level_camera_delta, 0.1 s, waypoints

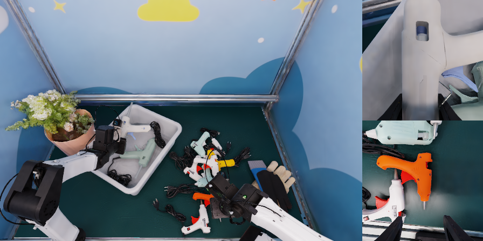R 162 797 264, -4 96 27, 99 1 11, 56. L -275 801 571, 7 62 78, 98 11 -17, 43. Camera 895, 1 76 65, 100 -1 0

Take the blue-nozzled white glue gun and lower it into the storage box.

R500500500499501499499 L495546476482504507457
